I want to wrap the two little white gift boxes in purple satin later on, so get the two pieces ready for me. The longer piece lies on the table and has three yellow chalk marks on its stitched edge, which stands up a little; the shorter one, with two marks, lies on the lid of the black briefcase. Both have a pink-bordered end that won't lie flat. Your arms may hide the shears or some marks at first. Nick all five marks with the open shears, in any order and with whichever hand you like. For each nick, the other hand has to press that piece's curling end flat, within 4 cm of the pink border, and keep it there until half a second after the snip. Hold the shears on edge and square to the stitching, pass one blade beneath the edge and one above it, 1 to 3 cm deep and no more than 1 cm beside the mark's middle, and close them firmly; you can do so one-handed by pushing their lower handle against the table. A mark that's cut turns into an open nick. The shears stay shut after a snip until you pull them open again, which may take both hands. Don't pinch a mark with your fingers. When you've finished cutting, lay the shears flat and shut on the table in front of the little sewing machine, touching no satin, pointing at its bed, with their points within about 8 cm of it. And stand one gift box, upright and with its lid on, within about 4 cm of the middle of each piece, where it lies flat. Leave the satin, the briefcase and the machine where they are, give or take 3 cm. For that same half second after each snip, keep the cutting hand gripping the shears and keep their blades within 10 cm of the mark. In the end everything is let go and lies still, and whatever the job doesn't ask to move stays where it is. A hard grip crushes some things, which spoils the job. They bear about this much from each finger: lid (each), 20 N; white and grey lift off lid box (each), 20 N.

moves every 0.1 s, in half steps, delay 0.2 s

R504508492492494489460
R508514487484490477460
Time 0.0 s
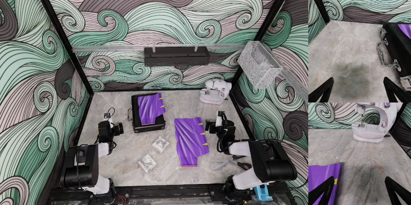C550 R596705380505540591600498496094 L434706376492550586600501509094

R511518480478484466460
R517512478477480460466
R518510480475478459476
R518508480474476460492
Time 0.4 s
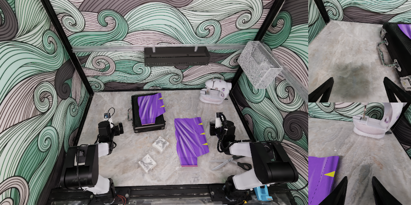C550 R597709377505549587599486502029 L434706376492550586600501509094

R516508481474474460500
R517508478472474461500
R517510476471472462500
R519508474471470462500
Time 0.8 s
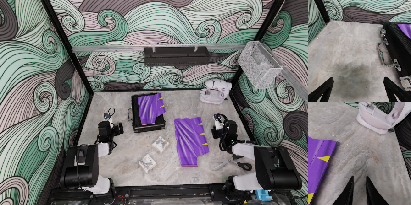C550 R600712373506560580594469516021 L434706376492550586600501509094

R522506472469468463500
R521504471467468464500
R521502471466466466500
R521502468467466467500
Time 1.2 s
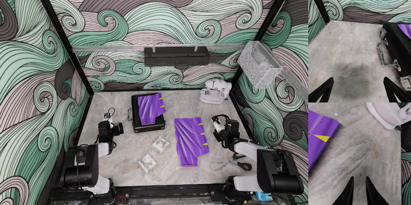C550 R603715368507571570584457535021 L434706376492550586600501509094

R521502463464466469500
R521500461463466472500
R523496459463464472500
R526496457463464475500
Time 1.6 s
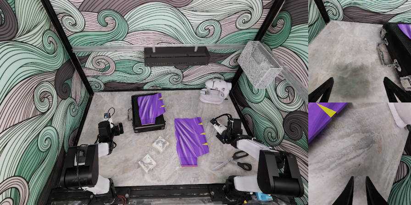C550 R606716364508581558570454554021 L434706376492550586600501509094

R525496453461464476500
R526496450461464479500
R525496448459464480500
R528498446457464481500
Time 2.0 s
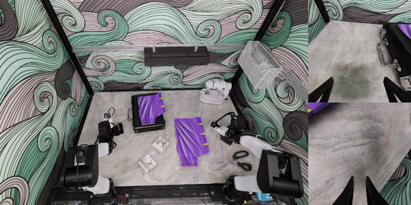C550 R609716358509588546554457572021 L434706376492550586600501509094

R528498443456464482500
R532498441454464484500
R532498438452464485500
R532496438454464486500
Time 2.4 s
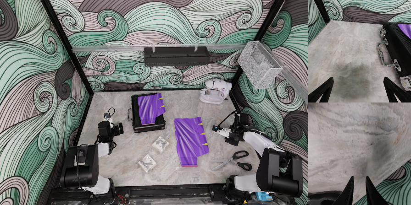C550 R614715352510594531538467586021 L434706376492550586600501509094

R532496435452462488500
R532494435452462488500
R531492436454462491500
R529490440457466494500
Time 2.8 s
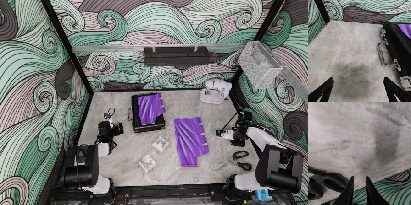C550 R619715346513598515521482596021 L434706376492550586600501509094

R525490445460470496500
R516492457469478498500
R512492462473482497500
R511492463474484499500
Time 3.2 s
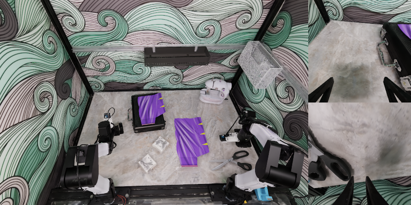C550 R623714341515599503507496600021 L434706376492550586600501509094

R513492464476484500500
R515490465476486500500
R513490464476486500500
R511490467476486500500
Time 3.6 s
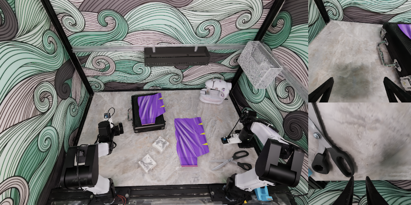C550 R624713338516599498501502600021 L434706376492550586600501509094

R508492470478488501500
R504494475483492500500
R503494476486496500500
R502494479488498501500
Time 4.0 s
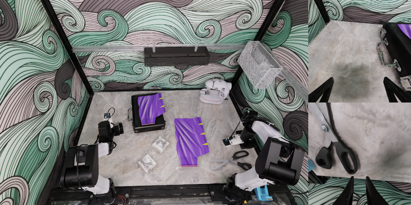C550 R625713336516598493495508600021 L434706376492550586600501509094

R501494480488498501500
R501494480488498501500
R500494483491500501500
R501496487494500502500
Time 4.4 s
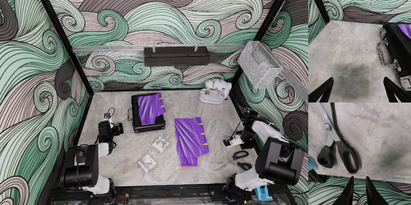C550 R625713335517598492495509599021 L434706376492550586600501509094

R501498492
R499500496
hold
hold
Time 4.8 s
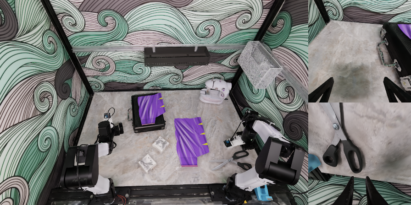C550 R626712333516598488494513599021 L434706376492550586600501509094

hold
R504520502
R507536500500500497500
R507538500
R507542495
R509538499
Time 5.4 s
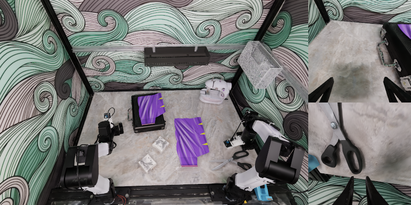C550 R626715333516598487494514599021 L434706376492550586600501509094

R507534500
R504532499
R503528500
R503528498
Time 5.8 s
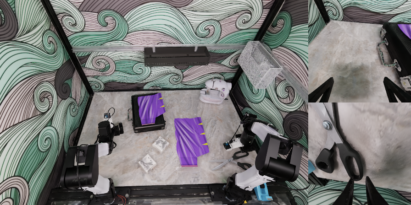C550 R627719333517598488494513599021 L434706376492550586600501509094

R503528498
R502528496
R502528496
R502524496
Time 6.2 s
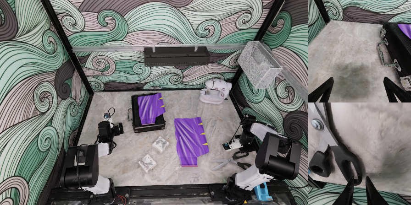C550 R628722333517598488494513599021 L434706376492550586600501509094

R502518496
R499514496
R498512494
R497510492
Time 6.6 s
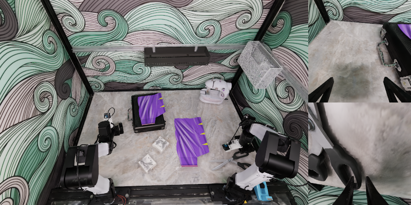C550 R628724333517598489494513599021 L434706376492550586600501509094

R498508494
hold
hold
hold
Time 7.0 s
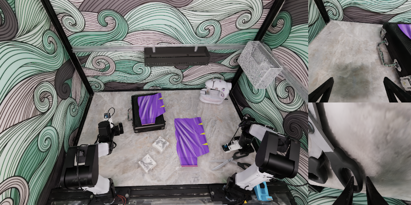C550 R628725333517598488494513599021 L434706376492550586600501509094

hold
hold
R500500500500500500478
R500500500500500500478
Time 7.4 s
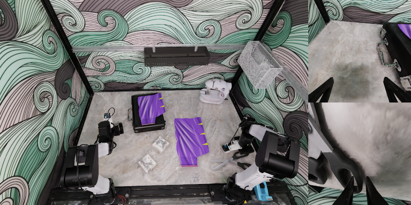C550 R628725333517598488494513599021 L434706376492550586600501509094

R500500500501500502489
R499498498498500501490
R498498497498500501490
R498498497498498501490
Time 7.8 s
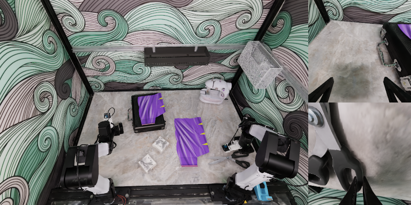C550 R628725333517598489494512599010 L434706376492550586600501509094

R497490495
R495482493
R494462492
R493442493
R497418500
R499404506
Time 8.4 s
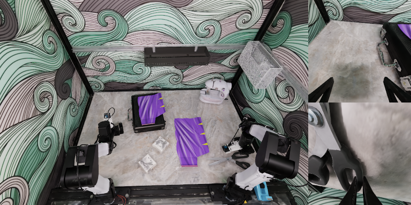C550 R627724331516598487494514599010 L434706376492550586600501509094

R498428504
R495458496
R493480490
R495486496
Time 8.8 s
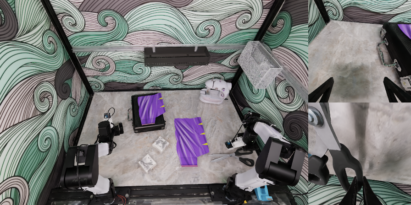C550 R628713332517598489494512599010 L434706376492550586600501509094

R497486502
R499486506
R499486506
R502488506
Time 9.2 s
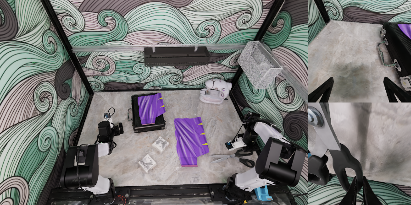C550 R627713330516598486494515599010 L434706376492550586600501509094

R502492506
R501496504
hold
hold
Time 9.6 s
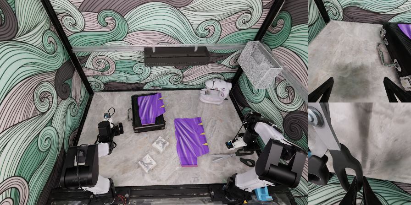C550 R627711331517598488494513599010 L434706376492550586600501509094

hold
hold
R505478504508504497490 L521486509502498496460
R510454507515506494490 L544472518503496493460
R515434511521508492490 L563456524505494489462
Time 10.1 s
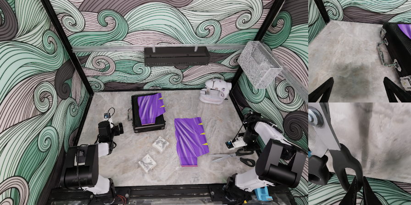C550 R627711331517598488494513599010 L434706376492550586600501509085

R515428511526510491490 L564442528508492487482
R517440510525512494490 L558438523508488487490
R515450511525512494490 L556444514505486487500
R518460522529510496490 L558450505504486488500
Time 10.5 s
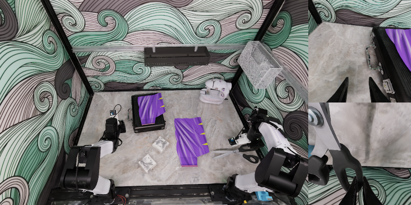C550 R630701334522598499496501600010 L446702379496549587600496507038

R520464535532510497490 L556452499502488489500
R527470552539510497490 L554452493500488490500
R531474568544510496490 L555452491500490490500
R536480582550508494490 L557456484499492491500
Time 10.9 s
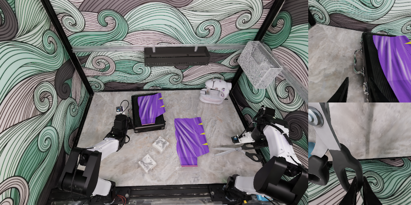C550 R632694335524596510500490599010 L459694380498548588599490508037

R540484591554508493490 L557460479499494491500
R543490599557506494490 L555466473497496492500
R546498602557506494490 L552466470495496493500
R546500607560504494490 L553468467495498493500
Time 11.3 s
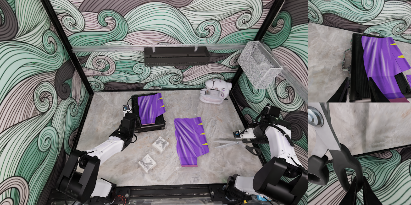C550 R636693344527592527503471596010 L471689377502549587599485506037

R548502613561504493490 L553470465494500495500
R549500610563502492490 L553476460494502495500
R548494608566502492490 L551478459494502495500
R546484602567500491490 L552480456493502493500
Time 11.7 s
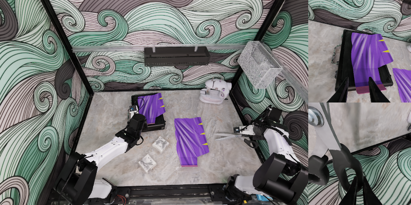C550 R641696356529585545503452588010 L482686371507552585598482503037

R542476598567498491490 L554480455493504493500
R537468589566498490490 L555482453491504491500
R532462583568498489490 L555486453491504491500
R528454574565498488490 L556488451490504490500
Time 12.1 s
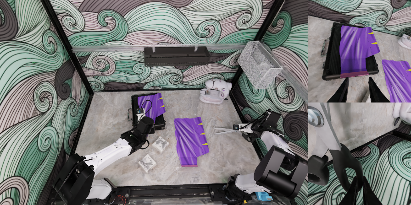C550 R646699365530573561502435576010 L493685364514556582598479497037

R525448566563498489490 L556490451489504488500
R520440559562496488490 L557494452488504486500
R517438552561496489490 L558498451486502488500
R511438544556496489490 L561502452486502488500
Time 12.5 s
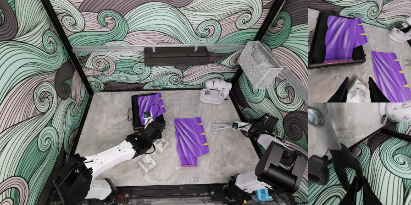C550 R648699372531559574499422563010 L503684355523559577596473492037

R508436539555496491490 L563508450485502489500
R504436537552496490490 L561512452483502490500
R502436533549496490490 L561512452483500490500
R499440530547496491490 L564512452483500490500
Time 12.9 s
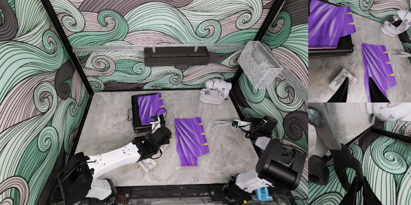C550 R648696375531547583497414550010 L514685347531563572593466490037

R496440530546494489490 L564514452483500490500
R491444529544492489490 L562516453483498493500
R489446530542490490490 L561518454484498494500
R485450528541490488490 L561520454483498497500
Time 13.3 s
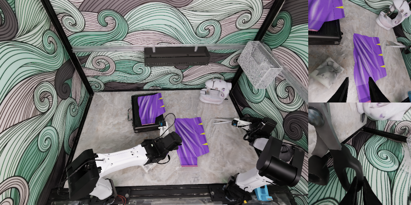C550 R648695377531539587495410542010 L524687340535566566591461490037

R482452530538488488490 L559524456484498499500
R476458529537486486490 L556526458487496502500
R474460529537484486490 L553530457486496505500
R470464526536484485490 L551532459489496508500
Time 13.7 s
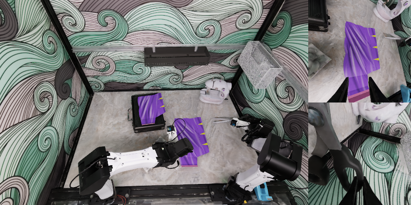C550 R647695381529531591491407535010 L537691332538570560590458492037

R466466524534482483490 L548534461491494509500
R465462523535482480490 L542536463493494510500
R467460519535484480490 L532534470495494511500
R472458515533486481490 L521528478498492511500
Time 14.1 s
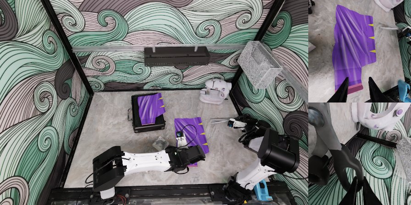C550 R643699383523526594486406530010 L547696324538575555591459493037

R470460514528488485490 L507524490500492510500
R471462511525492487490 L498524497503494508500
R470466509521494488490 L491524501503494508500
R475472506517496490490 L490524503505494507500
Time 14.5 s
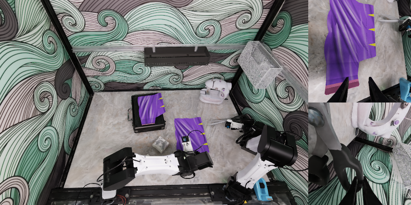C550 R640700385520523595481405527010 L551699321536577553592460495037

R481476504516498491490 L491528501505496507500
R484482502514500492490 L490530500505496507500
R484486502513502494490 L488532501503496508500
R483492500513502494490 L488530501503496508500
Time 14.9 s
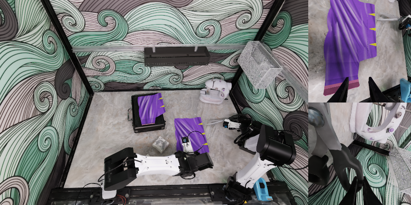C550 R636699387517521596479405525010 L551701320536577553591460496037

R489492498511502495490 L488526501503498508500
R492490496511502495490 L488522501503498508500
R497488495510502493490 L488520501503498508500
R497488495510502493490 L490518503505498507500
